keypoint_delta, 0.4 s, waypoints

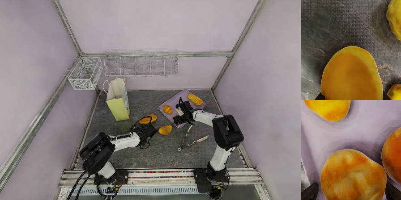R 236 868 504, -15 92 35, 92 0 38, 92. L -37 862 356, 4 89 45, 54 -40 74, 58. Camera 900, 0 77 64, 100 0 0

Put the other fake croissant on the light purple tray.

R521432432449458512420447578 L484403504559501452595486500
